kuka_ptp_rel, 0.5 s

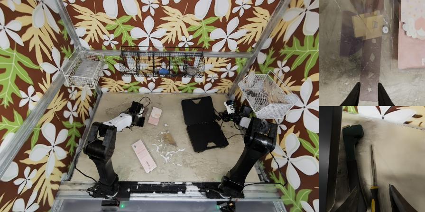R joints -25 119 70 6 -34 -29, 501 -426 52, 77 26 -59, 33 -94 1, 46. L joints -16 106 67 -24 0 -2, 412 192 53, 43 -10 -90, -24 -97 0, 28. Camera -103 56 882, 63 0 -78, 1 -100 1

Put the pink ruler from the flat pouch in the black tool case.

R: GRIP(47.7)
L: PTP_REL {A1 -0.05, A2 0.18, A3 0.53, A4 -0.52, A5 -0.12, A6 -0.13}
L: GRIP(0.0)
